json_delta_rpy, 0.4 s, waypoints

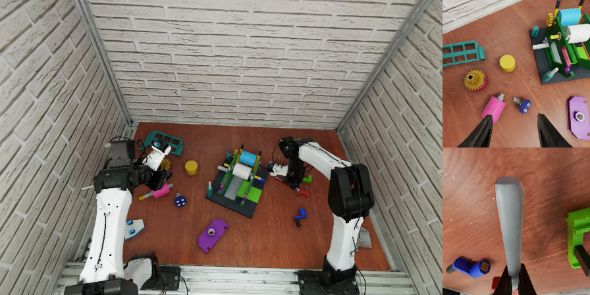R 351 -238 59, -11 -20 -97, 86 -51 0, 9. L 286 274 249, 58 -37 -73, -53 -85 0, 49. Camera -111 93 905, 61 -2 -79, 2 -100 4

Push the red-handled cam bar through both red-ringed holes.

{"right": {"position": {"x": -1.9, "y": -6.0, "z": -30.0}, "rotation": {"roll": -0.6, "pitch": 1.6, "yaw": 0.2}, "grip": 0.00}, "left": {"position": {"x": -0.2, "y": -0.2, "z": -0.1}, "rotation": {"roll": 0.5, "pitch": 0.0, "yaw": 0.0}}}
